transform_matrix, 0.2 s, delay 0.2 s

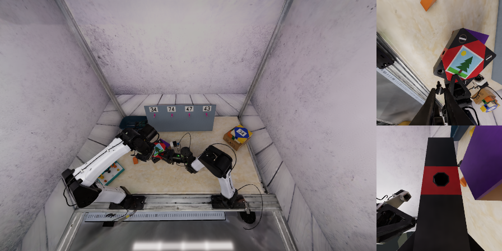R 246 115 152, 16 99 -3, 5 -4 -100, 30. L 203 155 225, 14 -8 -99, 91 -38 16, 14. Camera -142 -67 893, 66 0 -75, 0 -100 0
right matrix: 0.986 0.047 0.163 0.246 -0.161 -0.042 0.986 0.115 0.053 -0.998 -0.033 0.152; gripper: 0.030
left matrix: 0.390 0.910 0.141 0.203 0.921 -0.381 -0.083 0.155 -0.021 0.162 -0.987 0.225; gripper: 0.014

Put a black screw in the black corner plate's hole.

right matrix: 0.986 0.048 0.160 0.244 -0.157 -0.047 0.986 0.118 0.055 -0.998 -0.039 0.142; gripper: 0.000
left matrix: 0.374 0.916 0.143 0.207 0.927 -0.369 -0.063 0.155 -0.005 0.157 -0.988 0.221; gripper: 0.000
